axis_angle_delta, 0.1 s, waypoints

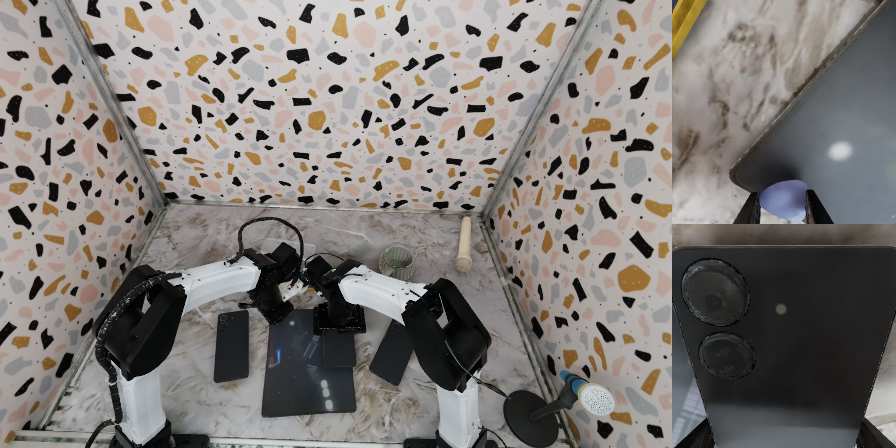R 263 -65 33, 0 0 -100, 6 -100 0, 80. L 303 99 29, 6 -5 -100, -72 -70 -1, 28. Camera -99 -40 831, 68 -1 -74, 1 -100 3

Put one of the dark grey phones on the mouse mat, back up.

right position: -0.1 0.0 0.0; rotation: 0.62 -0.66 -0.43 0.3; gripper: 6.0
left position: 0.0 0.0 -0.8; rotation: -0.36 0.49 -0.79 0.5; gripper: 2.2
